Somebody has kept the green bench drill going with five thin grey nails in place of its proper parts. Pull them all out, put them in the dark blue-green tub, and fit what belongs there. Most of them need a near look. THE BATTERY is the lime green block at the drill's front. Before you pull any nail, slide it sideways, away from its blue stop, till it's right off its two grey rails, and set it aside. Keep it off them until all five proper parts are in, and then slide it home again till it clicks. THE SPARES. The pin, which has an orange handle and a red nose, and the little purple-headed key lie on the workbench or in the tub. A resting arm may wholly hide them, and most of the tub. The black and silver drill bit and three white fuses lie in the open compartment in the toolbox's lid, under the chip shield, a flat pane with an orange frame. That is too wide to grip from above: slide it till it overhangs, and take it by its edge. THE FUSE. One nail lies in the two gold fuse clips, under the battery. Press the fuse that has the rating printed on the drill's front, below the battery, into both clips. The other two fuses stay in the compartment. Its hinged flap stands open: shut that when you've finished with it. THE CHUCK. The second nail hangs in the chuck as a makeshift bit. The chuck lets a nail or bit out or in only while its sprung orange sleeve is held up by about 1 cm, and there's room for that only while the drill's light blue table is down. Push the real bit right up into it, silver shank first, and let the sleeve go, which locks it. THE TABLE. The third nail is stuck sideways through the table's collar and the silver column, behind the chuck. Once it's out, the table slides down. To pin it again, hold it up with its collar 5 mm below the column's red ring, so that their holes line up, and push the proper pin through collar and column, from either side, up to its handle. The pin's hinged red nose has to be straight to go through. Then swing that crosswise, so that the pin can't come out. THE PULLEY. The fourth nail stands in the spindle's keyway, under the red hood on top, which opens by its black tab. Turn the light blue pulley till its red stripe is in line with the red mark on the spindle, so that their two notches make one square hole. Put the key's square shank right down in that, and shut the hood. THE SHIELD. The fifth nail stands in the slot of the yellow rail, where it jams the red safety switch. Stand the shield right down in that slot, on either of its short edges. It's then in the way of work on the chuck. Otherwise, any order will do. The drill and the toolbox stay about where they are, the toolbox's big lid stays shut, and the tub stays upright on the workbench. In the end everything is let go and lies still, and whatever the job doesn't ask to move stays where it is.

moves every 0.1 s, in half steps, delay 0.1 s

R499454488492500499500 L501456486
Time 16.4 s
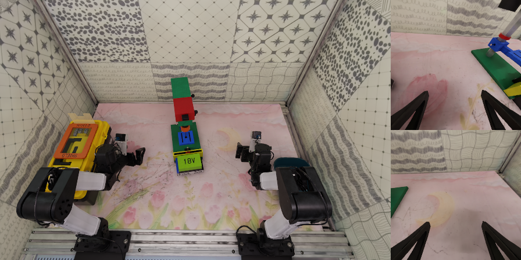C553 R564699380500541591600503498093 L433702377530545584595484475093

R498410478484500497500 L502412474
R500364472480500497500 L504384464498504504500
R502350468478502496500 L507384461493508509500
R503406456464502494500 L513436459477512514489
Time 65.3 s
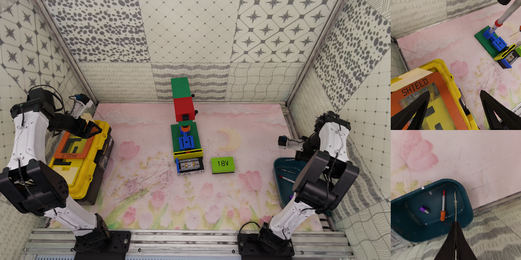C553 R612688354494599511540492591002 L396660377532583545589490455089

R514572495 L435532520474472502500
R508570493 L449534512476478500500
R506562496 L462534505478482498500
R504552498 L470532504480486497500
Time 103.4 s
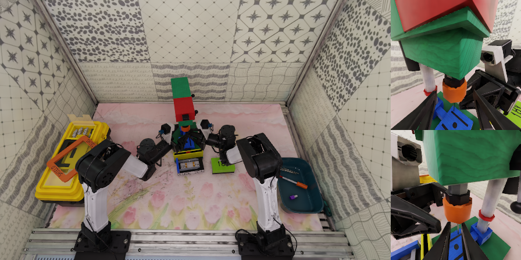C553 R492686388407499537537499593020 L492678388569489571572501430064

R488504507 L511490511506500494500
R496500502 L504498502
hold
hold
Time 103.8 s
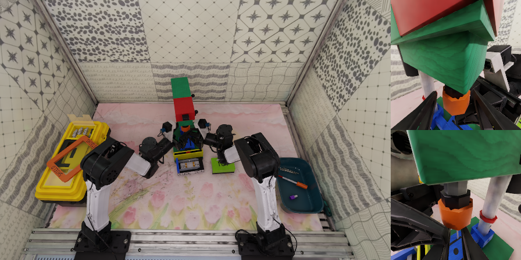C553 R491687389407500537537500593020 L493677390569486571572501430064

hold
hold
R498496502
R498496500502500502480 L502498500502498498460
R500498500502500502480 L500500500500498500460
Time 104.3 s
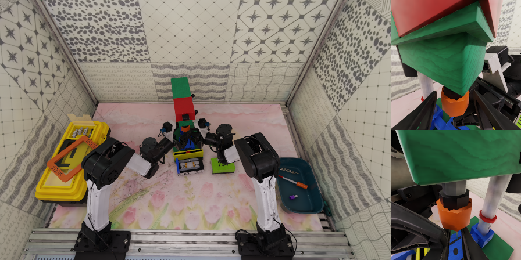C553 R491687389407500537537501593006 L493677390569485570571501430044

R500498498502500500494 L498500500500498500460
L500500500500500500460
L500500498500500500460
L500500498500500500460
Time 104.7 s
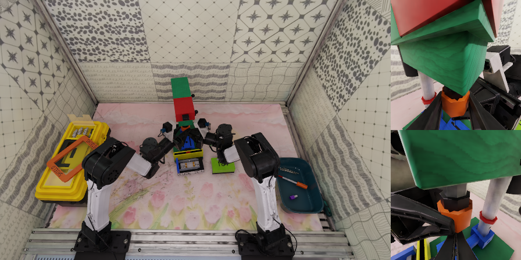C553 R491686389407500537537500593002 L493677390569485571572500431041

L500490498
L500478498
L500464498504500498490
L500452498506500498490
L500450498506500498490
L500442498508500495490
L500434496512500493490
L500436496512500493490
L498438498512500493490
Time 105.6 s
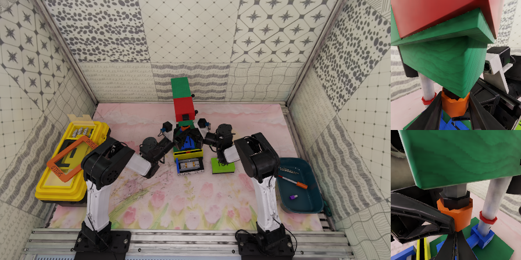C553 R491686389407500537537500593002 L493677390569485571572500431041

L498438498512500493490
L498438498512500493490
L500438496512500493490
L500444498510500495490
L500450498508500495490
L500456498506500498490
L500462498504502498490
L500466498502502498490
L500466498
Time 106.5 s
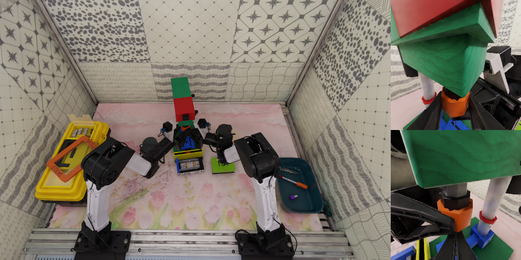C553 R491686389407500538538500593002 L493677390569486571572501431041

L500466500
L498464500
L498464500
L498464500
L498464500
L498464500
L498464500
L498464500
L498464500
L498464500
L498464500
L498464500
L498464500
L498450498506500496490
L498436498510500493490
L496424498513500491490
L496414498517500489490
L498416496517500489490
L496416498517500489490
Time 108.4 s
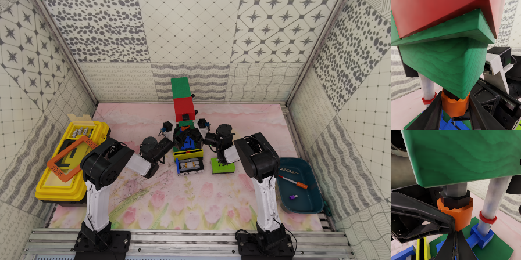C553 R491687389407500537537500593002 L493677390569487571572501431041

L496416498517500489490
L498416496517500489490
L498428498515500491490
L498436498511500491490
L498444498510500493490
L500448498510500493490
L500454498508502495490
L500460498506502496490
L500466498504502498490
L500470500
L498468500
L498468500
L498468500
L500468500
L500468500
L498468500
L498468500
L498468500
L500468500
L500468500
L498468500
L498468500
L498468500
L498446498508500493490
L498426498513500491490
L496410498519500487490
L496394496523500484490
L496394496523500484490
L496396496523500484490
L496396496523500484490
L496398496523500484490
L498412496519500487490
L498424496515500489490
L498432498513500491490
L498438498512502493490
L500444498510502493490
L500452498508502493490
L498456498506500496490
L498462500506500496490
L498468500504500498490
L500466500
L500466500
L500466500
L500464498
L498464498
L498464500
L500464500
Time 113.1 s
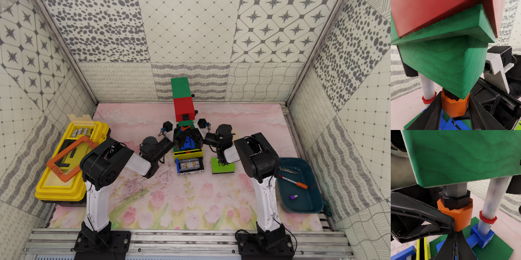C553 R491687389407500537537500593002 L493677390569487572572501431041

L498464500504500496490
L498464500504500496490
L500464500504500496490
L500464498504502496490
L500464498504502496490
L500464498504502496490
L498440498510500493490
L496418498515500489490
L496398496521500485490
L496380496527500482490
L496382496527500482490
L496384496527500482490
L496384496527500482490
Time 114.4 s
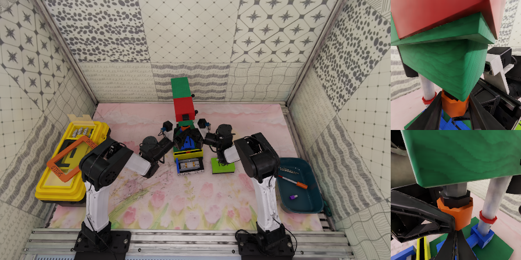C553 R491687389407500537537500593002 L493676390569487572572501431041

L496384496527500482490
L496402496523500484490
L498416496519500487490
L498426496515500489490
L498434496513502491490
L498440498511502491490
L500446498510502493490
L498452498510500493490
L498458500508500493490
L498464500506500496490
L498468500504500496490
L498466500506500496490
L500468498506502496490
L500466498506502496490
L500466500506500496490
L498466500506500496490
L498468500506500496490
L500466500506500496490
L498466500506500496490
L500466498506502496490
L500466498506502496490
L500466498506502496490
L498466500506500496490
L498466500506500496490
L498444498509500491490
L498420498515500489490
L496400496523500484490
L496382494529500482490
L496384494527500482490
L496384496527500482490
L496384494527500482490
L496384494527500482490
L496402496523500484490
L498414496519502487490
L498428496515502489490
L498438498513502491490
L498444498511500491490
L498450498510500493490
L498456500508500493490
L498462500508500495490
L498468500506500496490
L498470500504500496490
L500470500504500496490
L500470500504500496490
L500470500506500496490
L500470498506502496490
L500470498506502496490
L500470500504502496490
L498470500504500496490
L498470500506500496490
L498470500504500496490
L498470500504500496490
L498470500504500496490
L498470500504500496490
L498470500506500496490
L498448498510500493490
L498426498515500489490
L496406496521500485490
L496388494527500482490
L496390494527500482490
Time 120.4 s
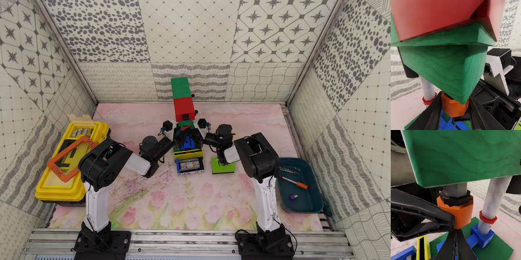C553 R491687389407500537537500593002 L493676390569488572572501431041

L496392496527500482490
L496392496527500482490
L496392496527500482490
L496410496523500484490
L498422496519500487490
L498432496515500489490
L498438498513502491490
L498444498511502491490
L498452498510502493490
L498458498508500493490
L498462498508500493490
L498468500506500496490
L498470500504500496490
L498470500504500496490
L500470500506500496490
L500470498506500496490
L500470498506500496490
L500470498506502496490
L500470498506502496490
L500470498506502496490
L498470500506500496490
L498470500506500496490
L498470500506500496490
L498470500506500496490
L498470500506500496490
L498468500506500496490
L498450498510500493490
L498430498513500489490
L496410496519500487490
L496390496523500484490
L496392496523500484490
L496396496523500484490
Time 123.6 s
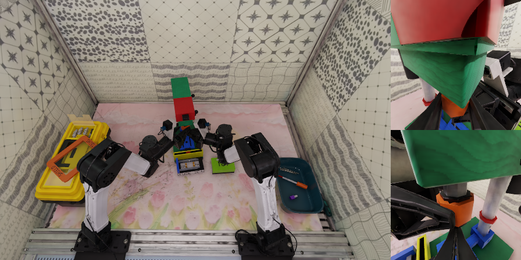C553 R491687389407500537537500593002 L493675390569488572572501431041

L496396496525500482490
L496396496525500482490
R500508502 L496396496525500482490
R500516502 L496396496525500482490
R500530502 L496396496525500482490
R500544502 L496396496525500482490
R500558502 L496408496521500485490
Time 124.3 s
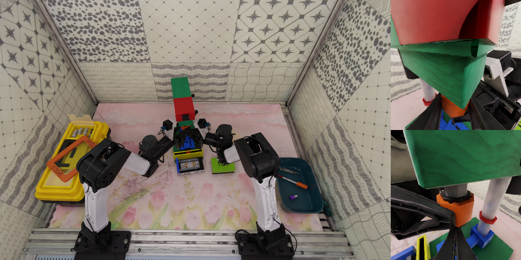C553 R491687389407499538538499593002 L493675390569488572572501431041

R500568502 L498418496517500487490
R500568500492498499499 L498418496517500487490
R500568498488498497499 L498428498515502489490
R500568496483498493499 L498436498513502491490
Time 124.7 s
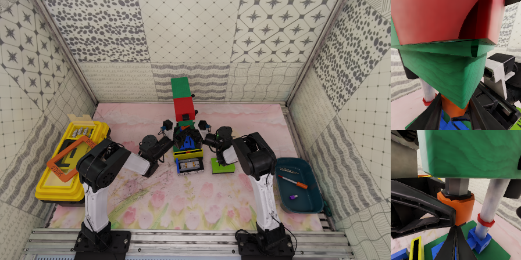C553 R491687390408493538538493592002 L493675390569488572572501431041

R500570494481498493499 L498442498511502491490
R500570494479498493499 L498444498511500491490
R500570494479498493499 L498450498509500491490
R500568494479498491499 L498456498508500493490
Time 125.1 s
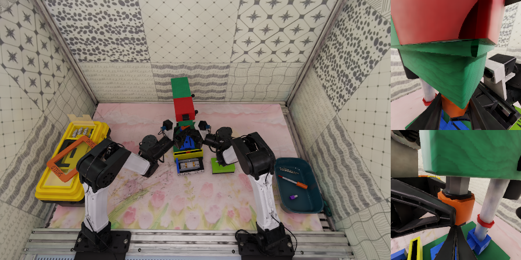C553 R491687390408492538538491592002 L493675390569488572572501431041

R499564492479498491499 L498460500506500494490
R499562492477498492499 L498466500506502496490
R501562492477498492499 L500468500506502496490
R502562494475498492499 L498468500506500496490
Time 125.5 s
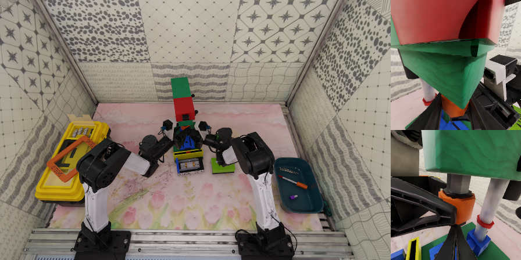C553 R491687390408491538538491592002 L493675390569488572572501431041

R502562494477498492499 L498468500506500496490
R499562492477498492499 L498468500506500496490
R500550494481498493499 L498468500506500496490
R500488502 L498468500506500496490
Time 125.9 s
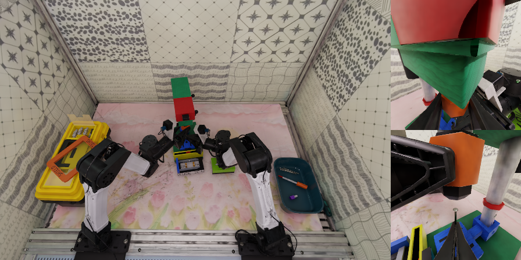C553 R491697389407500537537502593002 L493675390569488572572501431041

R500482504 L498466500506500496490
R498482502 L498466500506500496490
R498482502 L498468500506500496490
R498482502 L498466500506500496490
R500482502 L498466500506500496490
R500482502 L498466500506500496490
R500484502 L498466500506500496490
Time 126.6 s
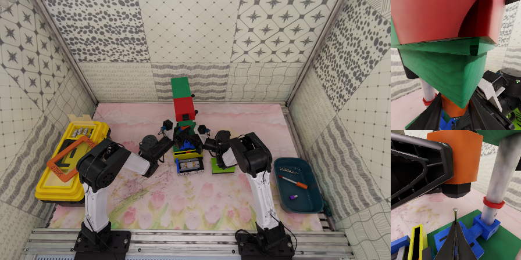C553 R491697389407501537537502593002 L493675390569488572572501431041

R498482502 L498466500506500496490
R498482502 L498466500506500496490
R500484502 L498466500506500496490
R510482499 L498482500506500496490
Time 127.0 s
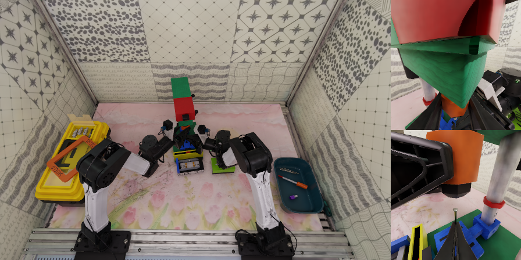C553 R491697389407501537537502593002 L493675390569489572572501431041

R520480495 L498498500506500494490
R531478490 L498520502502500496490
R541476489 L496540502498500498490
R553474484504502500499 L496542502496500500490
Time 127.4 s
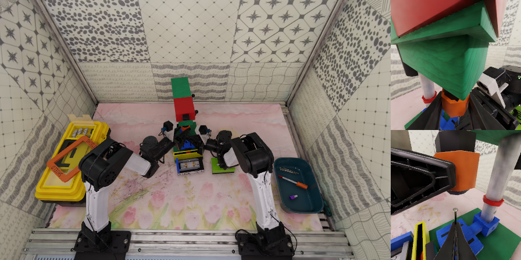C553 R494698387407502537537503593002 L493677390568487572572500431041

R563470482506502498499 L498554502490500505490
R575466477505502490499 L498554502488502507490
R581464478505502482499 L498552502489502509490
R585470476502502476499 L498554502487502509490
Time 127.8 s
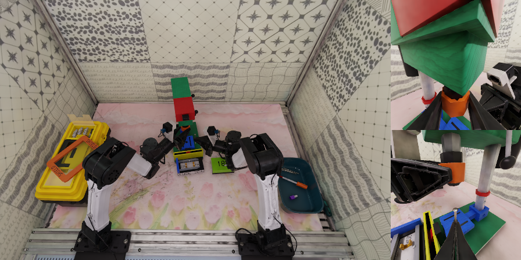C553 R506695384408508539539503592002 L493677390568485572573500431041

R584480474500502470499 L500554502487502509490
R566498475496500474499 L500552502487502509490
R566510473492500472499 L498552502487502509490
R570518469488500471499 L500552502487502509490
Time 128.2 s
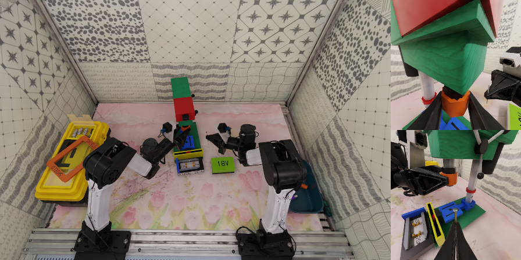C553 R518690382411519541541496591002 L493677390568484572573500431041

R576514469488500469499 L502552500487502511490
R580504468490500469499 L502544500487502509520
R580498470492500466499 L502536500489502509520
R576498471492500468499 L502532500491502509518
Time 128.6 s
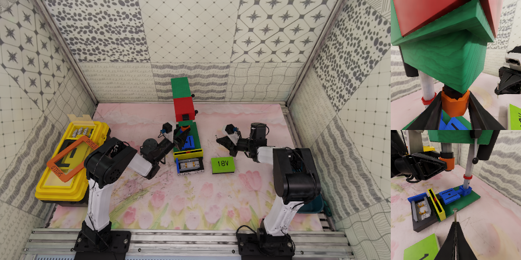C553 R531690378416535541543495590002 L494681390569487572572499431059

R580500470490500467499 L498508498
R584502470490502465499 L496488498
R582502472490502465499 L494484498
R584502468489502463499 L483484487504498500500
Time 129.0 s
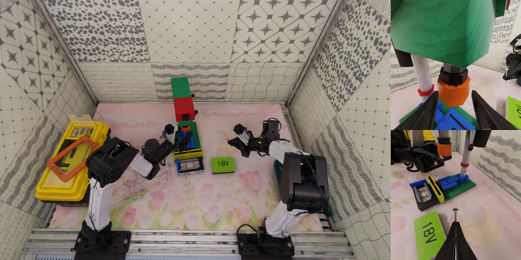C553 R545690375424550541543492590002 L494683390570491571571499430059

R586500468489502463499 L472484476502498502500
R584500470492502464499 L464484468
R586500468492502464499 L457468465504498502500
R588502468491502463499 L455448465510498499500
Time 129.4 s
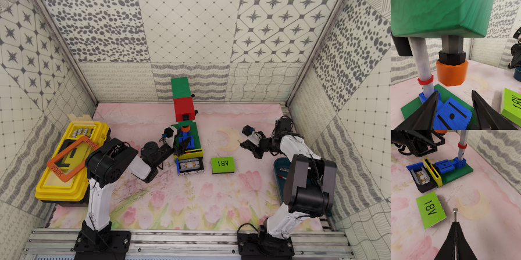C553 R558690371435564540544490589002 L491689386570498571571497430059

R584500472492502464499 L458444467512498499500
R586500472491502463499 L444446476502494502495
R588500472491502463499 L429446487492488507495
R586502472492502464499 L421446493489486509500
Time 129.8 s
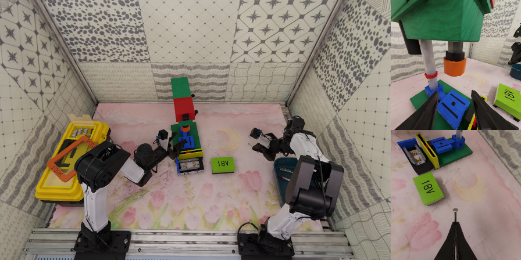C553 R571691367447576538543486589002 L484685382569501573573496431055

R590502472491504463499 L418452496483484509494
R592504472491504463499 L419476492475486512494
R588502474493504462499 L423494489471486514500
R592502474493504462499 L421496487469486514494
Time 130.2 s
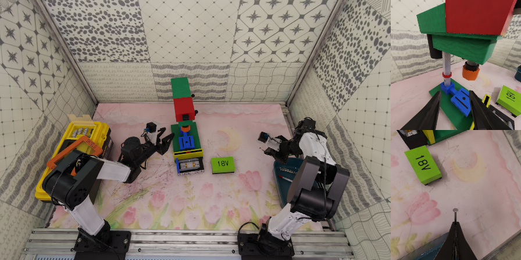C553 R584692363462586534543483589002 L472677383562510578578494438050

R594500473493504460499 L421498483467488516494
R593498478493504462499 L423496483469488514500
R595500477493504460499 L421486485469488514494
R599502477493504460499 L421480487471488516494
